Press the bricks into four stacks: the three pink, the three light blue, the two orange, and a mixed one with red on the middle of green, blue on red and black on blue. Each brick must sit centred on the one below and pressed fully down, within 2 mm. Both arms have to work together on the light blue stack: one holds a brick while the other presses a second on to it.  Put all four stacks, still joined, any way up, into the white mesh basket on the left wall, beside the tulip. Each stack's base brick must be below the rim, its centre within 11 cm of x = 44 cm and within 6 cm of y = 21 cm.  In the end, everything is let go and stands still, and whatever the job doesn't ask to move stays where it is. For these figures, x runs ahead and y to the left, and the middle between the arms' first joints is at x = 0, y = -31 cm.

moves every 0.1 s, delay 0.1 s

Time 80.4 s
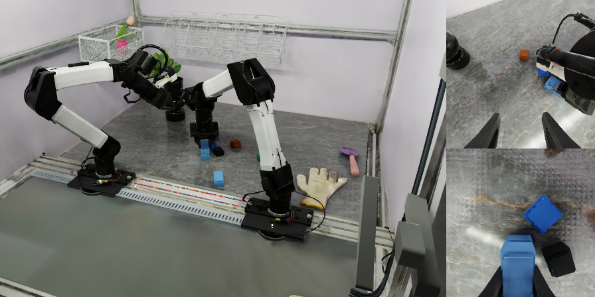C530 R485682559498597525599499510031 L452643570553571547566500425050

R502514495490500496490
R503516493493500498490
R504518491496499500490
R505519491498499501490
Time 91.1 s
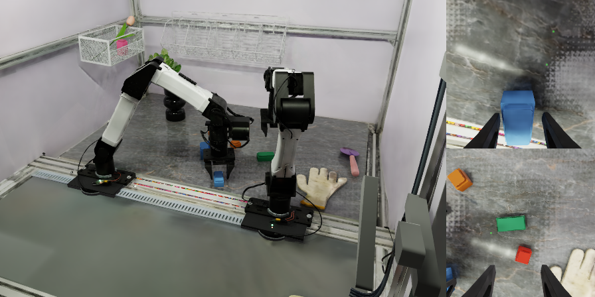C530 R546659541501594534600500498052 L498685515501600500600499507050

L496504502
L496504502
L497503502
L499501502500500501464
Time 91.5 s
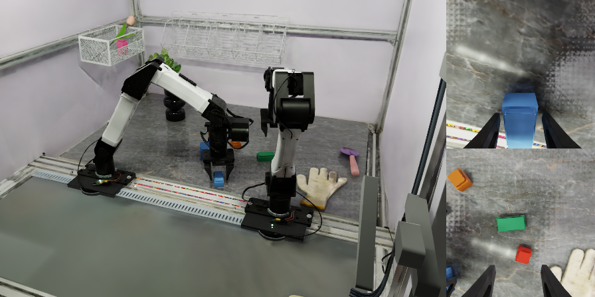C530 R546659541501594534600500498052 L497686515500600500600500506050

L500500502500500501464
L499500501500500501480
L499500500500500501485
L499500500500500501485
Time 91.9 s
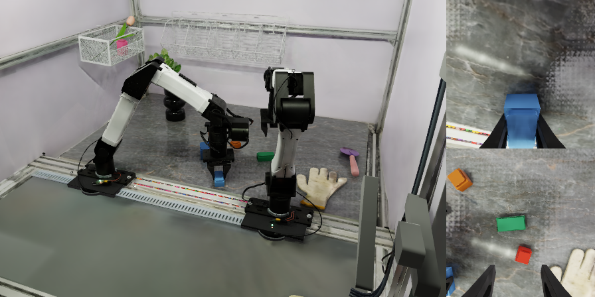C530 R546659541501594534600500498052 L497686515500600500600500506031

L499500500500500501484
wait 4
L500485500
L500471500
L499459508
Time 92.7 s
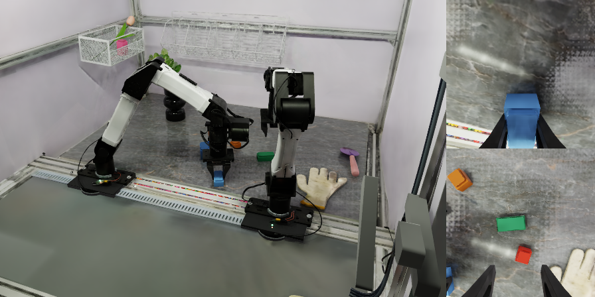C530 R546659541501594534600500498052 L497685515498600500600502506031

L496454515
L492453520
R493502500503499500500 L489460529
R485503500507499500500 L488468535500500496490
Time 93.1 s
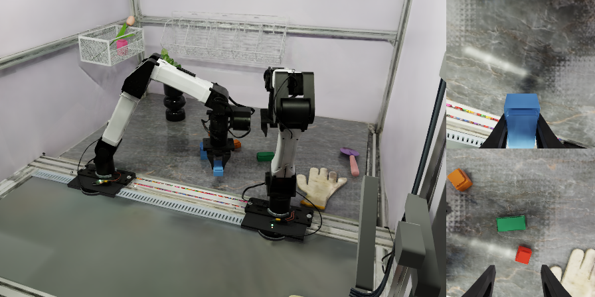C530 R546659541501594534600500498052 L496677520496600500600504507031

R478504501511499500500 L486477540500500496490
R482497505512500500500 L488485532500500497490
R482494509515501500500 L487489531500501497490
R480495511517502500500 L487490531500502497490
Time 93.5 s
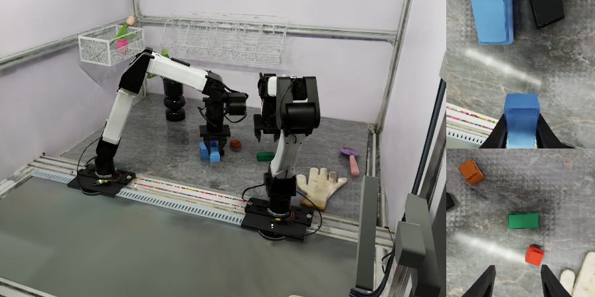C530 R539663539499592540600500501052 L492673534496600500599504511031

R474499509518501500500 L486489536501502496490
R480496510516502500500 L491487530501502495490
R478494513519503501500 L491487532501502495490
R475494514521504501500 L492488533502502495490
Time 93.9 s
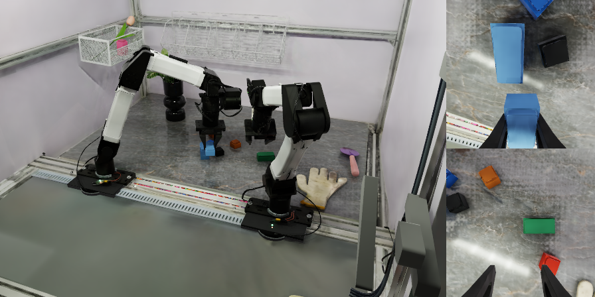C530 R532665538498588548600499505052 L489673544495600499599505512031

R473494512522503502500 L491489533502502495490
R469493514524504503500 L490490534502502495490
R466492516527504504500 L490490533502502495490
R471490516524505504500 L494490524502502495490
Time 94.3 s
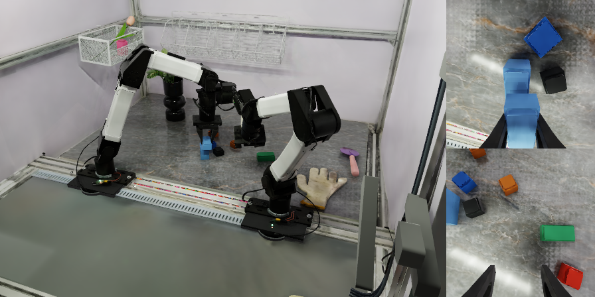C530 R522669538497580560600498509052 L485673555494600498599506512031

R470489517525505505500 L497494513502502495490
R467488518527506506500 L500499504502502495490
R471488515524505505500 L501499501503502495490
R469488514525505506500 L503496500503502494490
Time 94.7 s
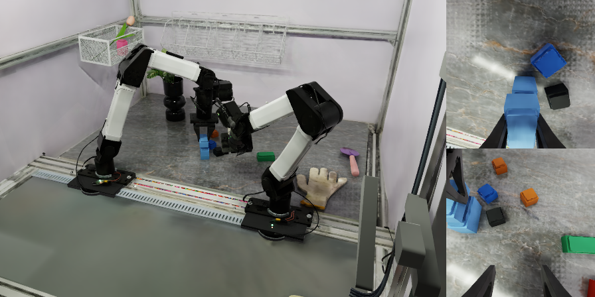C530 R511672539494568573599496512052 L482674560494600498599507512031

R466484516528505508500 L506491501503501493490
R470485514524505508500 L506490502503501494490
R468485513525504509500 L506490502503500494490
R466480514527505511500 L506490501503500494490
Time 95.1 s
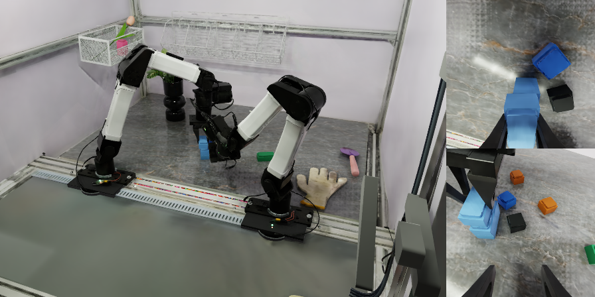C530 R500675541493553585599493512052 L482675560494600498599506511031

R468483511524504510500 L505491501503500495490
R473487509521503510500 L503493501502500497490
R480485510520504511500 L502497500
R482489508517503509500
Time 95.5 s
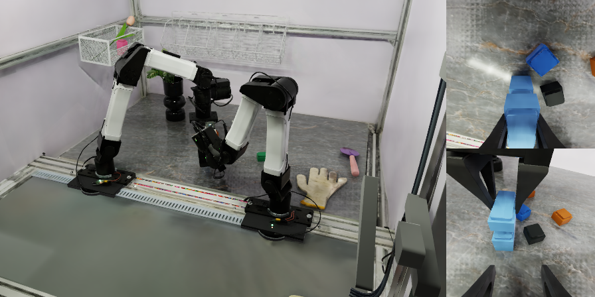C530 R492677542491540591599494513052 L483673560499600500599501511031

R485490506515503508500
R489486505512503508500
R493486505510503507500
R495489504508502506500
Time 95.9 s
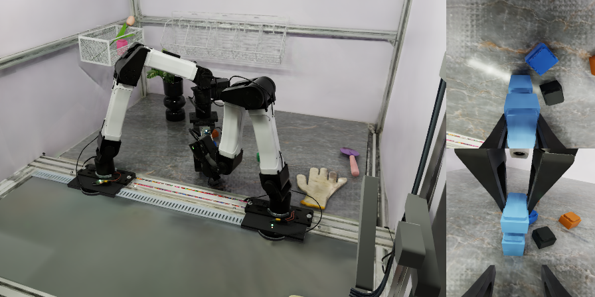C530 R488679543490530595599496512052 L483672560499600500599501511031

R496494503506502505500
R497498502505502504500
R497499502504502503500
R497499501504502503500
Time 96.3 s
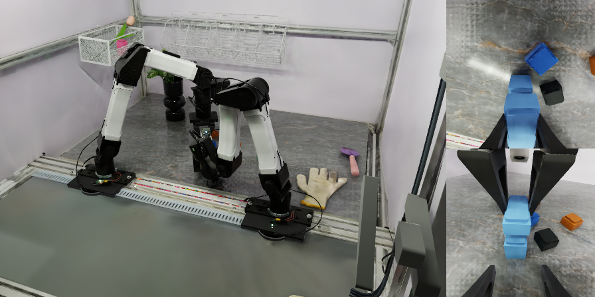C530 R487681543490528595599497511052 L483672560499600500599501511031

R497496501504502503500
R497493502504502503500
R497492502504502503500
R498492502504502503500
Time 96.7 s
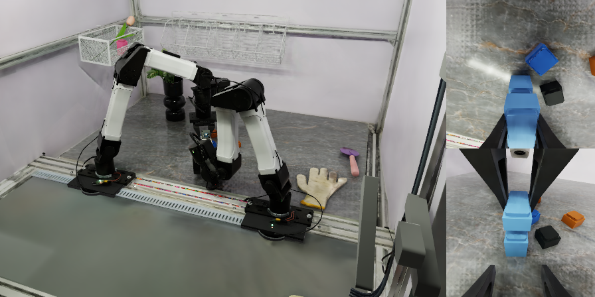C530 R487682543490527596599498511052 L483672560499600500599501511031

R498493502503502502500
R498493502503501502500
R498494501503501502500
R498495501
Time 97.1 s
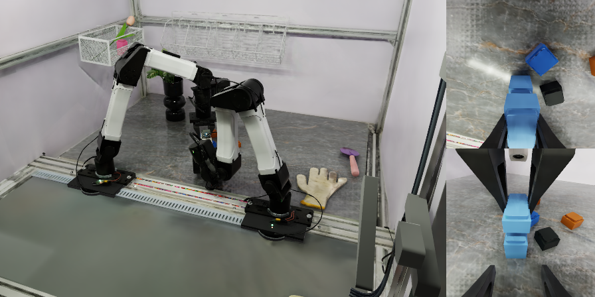C530 R487681544490526596599498510052 L483672560499600500599501511031

R498497501
R499498501
hold
hold
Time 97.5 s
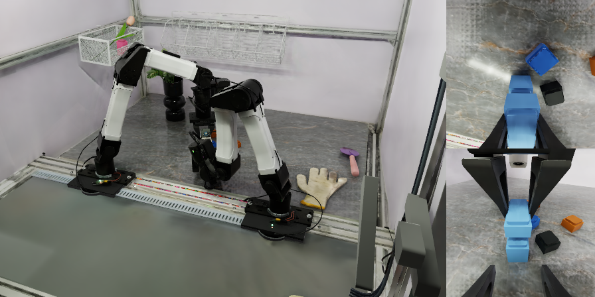C530 R486679544491524597600500510052 L483672560499600500599501511031

hold
R500507506
R499512512
R498512512
R497508514
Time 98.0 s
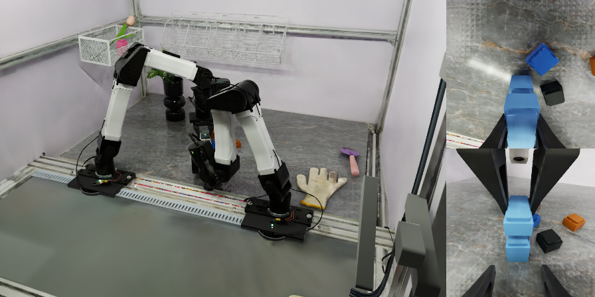C530 R486682545492524597600498509052 L483672560499600500599501511031

R496502514
R495502514500498502500
R496503512
R497503508499497501500
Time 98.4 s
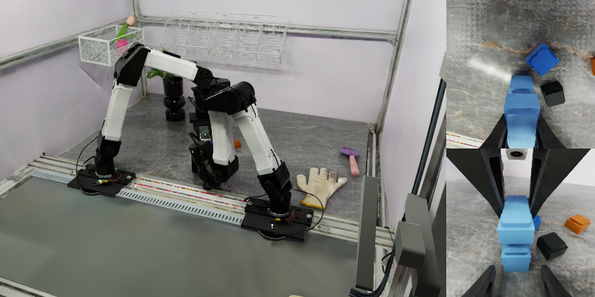C530 R486683549492523597600499508052 L483673560499600500599501511031

R497502508499497501500
R498501509
R497502510
R497502509
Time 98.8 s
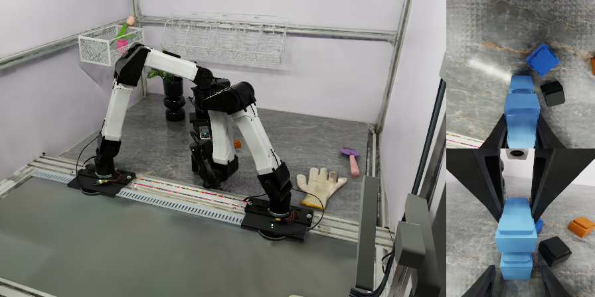C530 R486683552492523597600499509052 L483673560499600500599501511031

R497503506
R498502503
R499502502
R499502502
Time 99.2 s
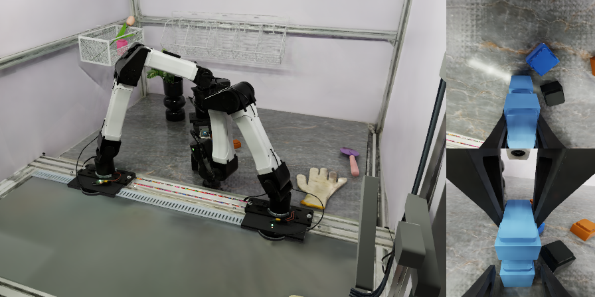C530 R485683553491523597600499509052 L483673560499600500599501511031

R499502502499498500462
R499502501499499500462
R499502500499499500479
R499501500500500500484
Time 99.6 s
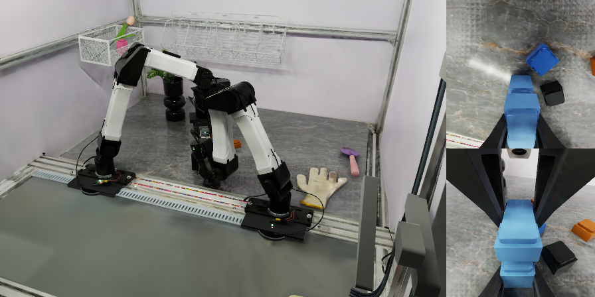C530 R485684553490524597599500510031 L483673560499600500599501511031

R500501500500500500484
R500501500500500500484
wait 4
L499500497
L498500495
L498500494
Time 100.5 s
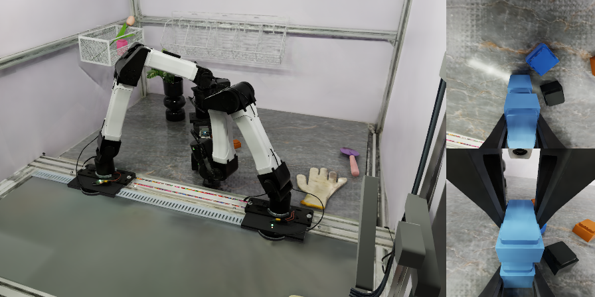C530 R485684553490523597599500511031 L483673560499600500599501511031

L497500495
L497500497
L496500498
L496500498
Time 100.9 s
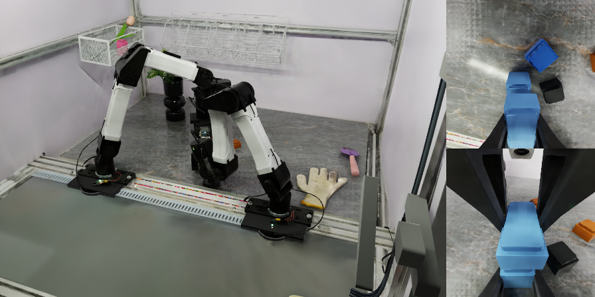C530 R485684553490523597599500511031 L484673559499600500599501511031

L496500499
L496500498
L496500499
L498499500
L500497500
L502495501
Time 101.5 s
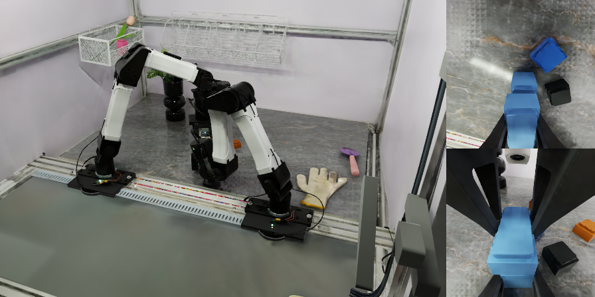C530 R485684553490523597599500511031 L482674558497600500599503511031

L501496501
L501497501
hold
hold
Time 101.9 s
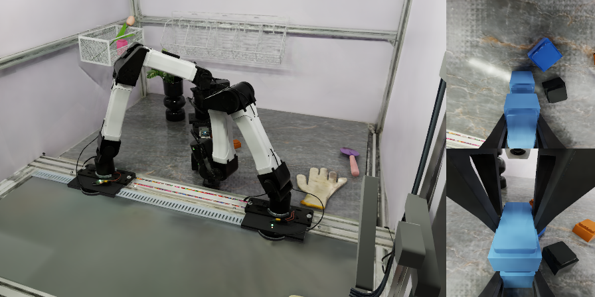C530 R485684553490523597599500511031 L483673559499600500599501511031

hold
L500501501500499500490
L499501502
L499501502
L499501502
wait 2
L499503501
L499505501
L499506501
L499506501
L499506501
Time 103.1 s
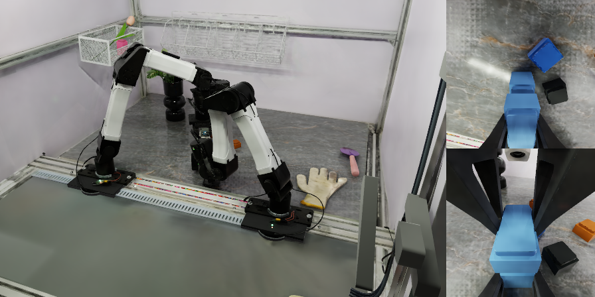C530 R485684553490523597599500511031 L483673558499600500599501511031

L499506501
L499505501
L500505502
L500505502
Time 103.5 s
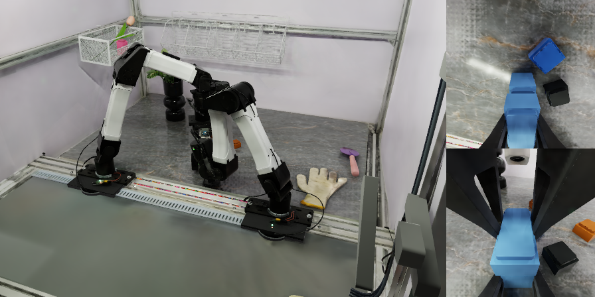C530 R485684553490523597599500511031 L483674558499600500599501511031

L499506501
L499507501
L499507501
L499506501
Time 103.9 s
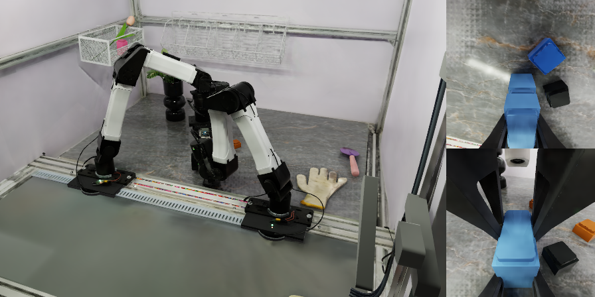C530 R485684553490523597599500511031 L483675558500600501599500511031

L499506501
L498505501
L499504501
L499504501
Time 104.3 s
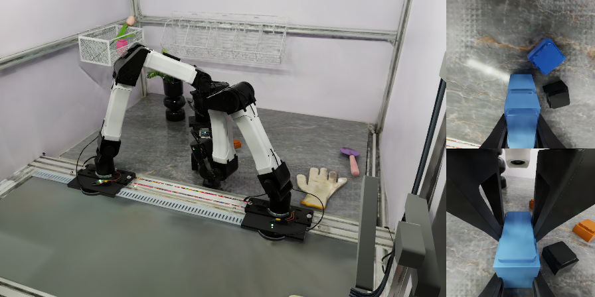C530 R485684553490523597599500511031 L483676559500600501599500511031

L499504501
L499504501
L499504501
L499504500
L499504500
L499503500
L499503500
L499503500
L499503500
L499503500
L499503500
L499503500
L499503500
L500503500
L499503500
L500496500
L500490500
L500488501
L500487501
L500487501
L500487500
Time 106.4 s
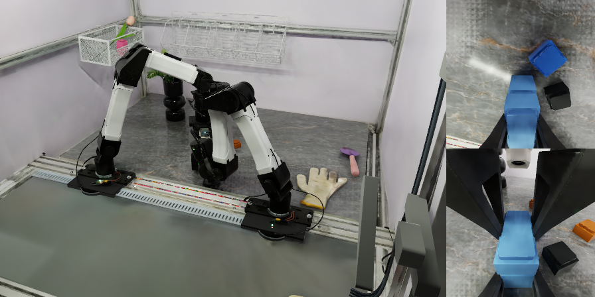C530 R485684553490523597599500511031 L483676559498600500599502511031

L501487500
L501487500
L501489500
L502490500
L502492501501500497490
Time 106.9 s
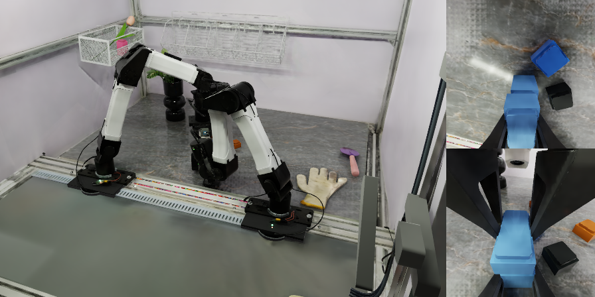C530 R485684553490523597599500511031 L482675559497600499599503511031

L503494501501500497490
L503495501501500497490
L503496500501500497490
L503497500501500497490
L502498500501500497490
L502499500
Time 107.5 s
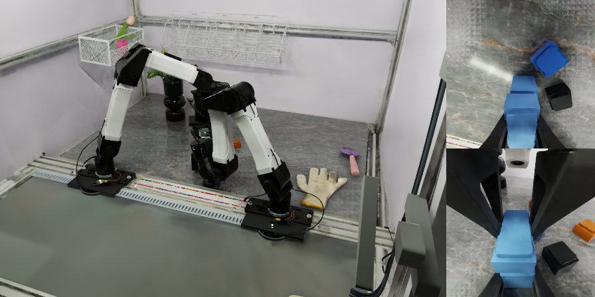C530 R485684553490523597599500511031 L482676559497600500599503512031

L502500500
L502501499
L501502499
L501503499
L501504499
L501504499
L501504499
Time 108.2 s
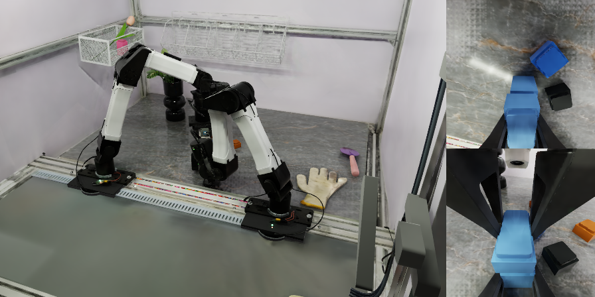C530 R485684553490523597599500511031 L482676559498600500599502511031

L501504499
L501504499
L501504499
L501504499
L501504499
L501504499
L501504499
L501504499
L501504499
L501504499
L501504499
L500497500
L500490500500500500490
L502488499
L506487498
L506488498
L505489498
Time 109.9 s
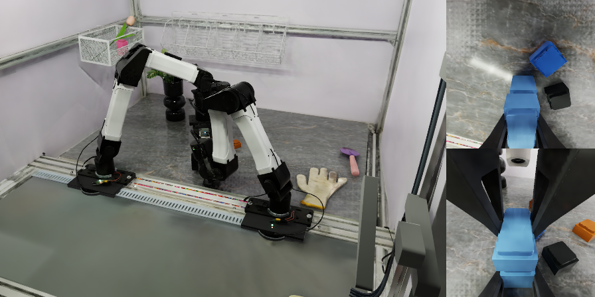C530 R485684553490523597599500511031 L483675559497600500599503511031

L502491498
L503491499
L504493499
L504494499
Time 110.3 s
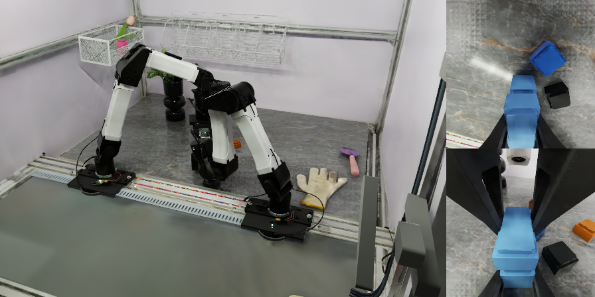C530 R485684553490523597599500511031 L483674559497600499599503511031

L503496499
L503498499
L503499499
L503500499
L503501499
L502503499
L501504499
L501504498
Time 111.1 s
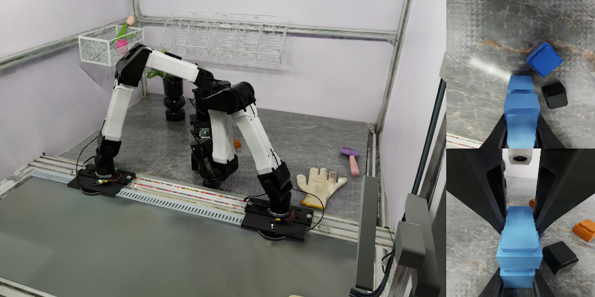C530 R485684553490523597599500511031 L483675560498600500599502511031

L501504498
L501504498
L501505498
L501504498
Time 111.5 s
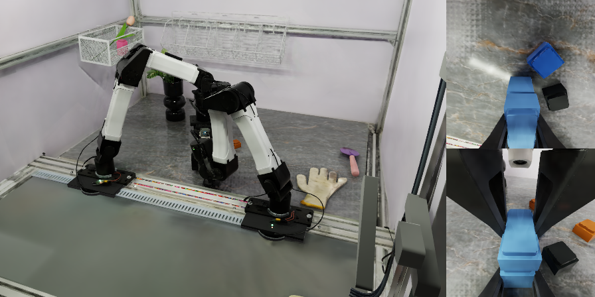C530 R485684553490523597599500511031 L483675560498600500599502511031

L500504498
L501504498
L501504498
L500504498
L500504498
L500504498
L499504498
L499504498
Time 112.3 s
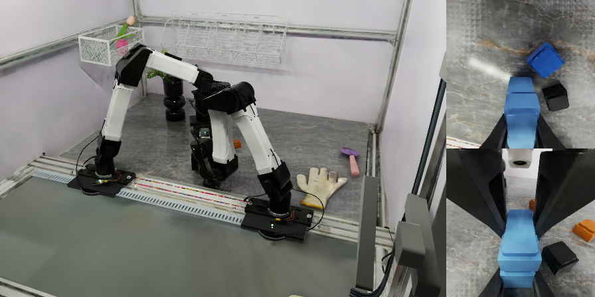C530 R485684553490523597599500511031 L483676560498600500599502512031

L499504498
L499504498
L499504498
L499504498
L499504498
L500497499
L500490500
L500488499
L500487497
L501487497
L502488498
L503488499
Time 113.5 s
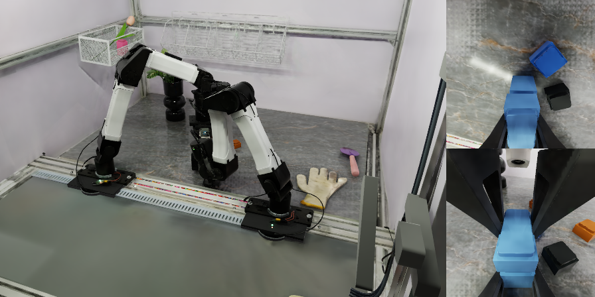C530 R485684553490523597599500511031 L482675559497600499599503512031

L503488499
L504489500
L504491500
L503494500
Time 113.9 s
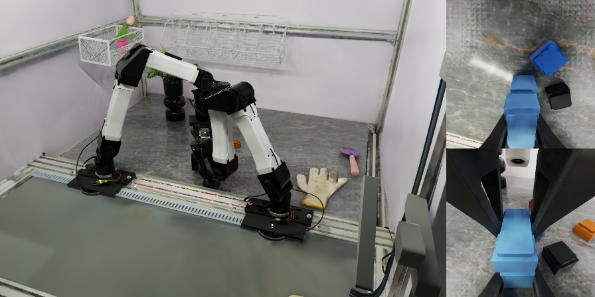C530 R485684553490523597599500511031 L483675559497600500599503512031

L501498499
L501499499
L501500499
L501501499
L501503500
L500504499
L500505499
